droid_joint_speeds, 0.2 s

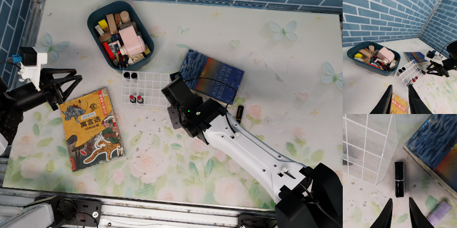R joints 44 113 78 -35 7 18, 332 -15 47, 33 15 -93, 41 -91 0, 27. L joints 20 82 45 -2 62 16, 364 277 186, 64 -71 -30, -63 -71 32, 27. Camera 152 5 750, 23 2 -97, 9 -100 0

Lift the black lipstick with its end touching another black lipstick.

[0.00, 0.00, 0.00, 0.01, 0.00, 0.01, 0.70, 0.00, 0.00, 0.00, 0.00, 0.00, 0.00, 0.70]
